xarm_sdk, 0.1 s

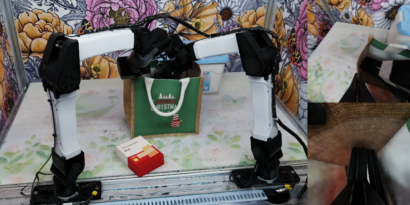R 327 37 154, 13 73 -67, 98 -21 -4, 15. L 302 106 238, 70 26 -66, 30 -95 -5, 6. Camera -721 130 717, 86 -10 -50, -11 -99 0
right.set_servo_cartesian([327.1, 37.2, 153.6, -176.8, -47.7, 75.6])
right.set_gripper_position(133)
left.set_servo_cartesian([302.4, 105.8, 238.4, -175.3, -48.5, 14.1])
left.set_gripper_position(56)

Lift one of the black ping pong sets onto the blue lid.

right.set_servo_cartesian([321.6, 21.8, 196.6, -178.7, -48.8, 73.9])
right.set_gripper_position(0)
left.set_servo_cartesian([297.8, 95.2, 235.5, -178.4, -48.3, 16.5])
left.set_gripper_position(0)
